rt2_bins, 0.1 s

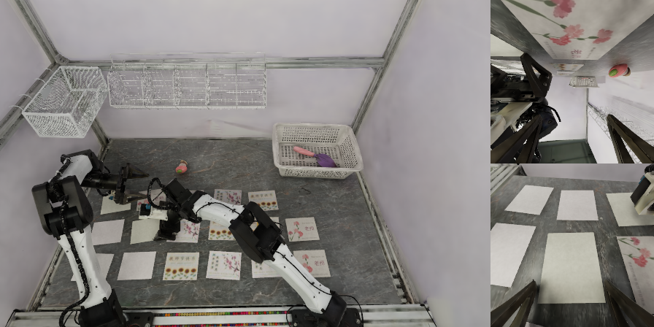R 305 246 17, -12 74 -66, 99 15 -2, 91. L 425 297 103, 12 -90 -42, 99 14 -2, 91. Camera -109 -56 883, 63 -2 -78, -2 -100 1

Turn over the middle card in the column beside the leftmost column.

0 128 128 128 128 128 128 0 128 128 128 128 128 128 1
